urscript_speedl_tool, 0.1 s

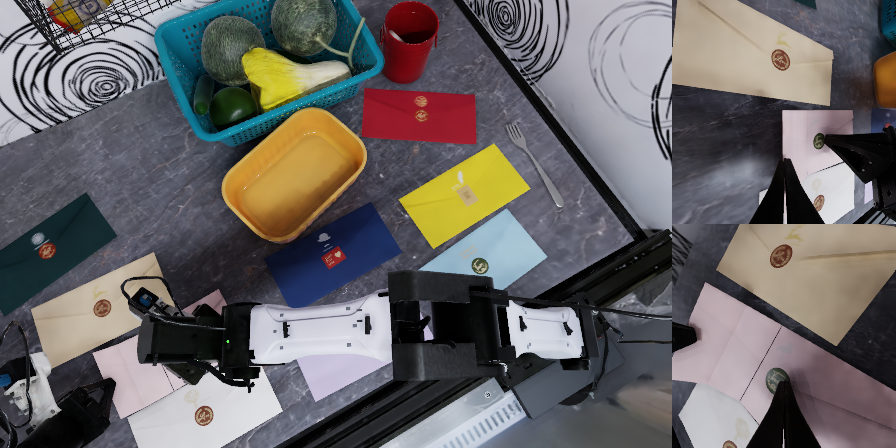R -250 726 17, -60 80 -3, 43 36 83, 0. L -342 690 -43, 13 81 57, 76 -44 47, 3. Camera 743, 0 96 30, 100 0 0

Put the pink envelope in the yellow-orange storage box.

speedl(in_tool([0.094, -0.052, -0.077, 0.14, 0.27, -0.01]), a=5) # right
rq_move(255) # right
speedl(in_tool([0.013, 0.008, -0.019, -0.01, -0.02, -0.03]), a=5) # left
rq_move(255) # left
